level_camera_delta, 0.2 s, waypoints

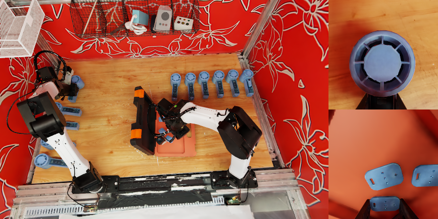R 56 865 327, 0 100 0, -63 0 78, 39. L -493 856 577, 4 84 55, 100 0 -8, 29. Camera 888, 0 88 47, 100 0 0

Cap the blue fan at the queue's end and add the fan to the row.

R499486501501502500493 L500483494500500500471
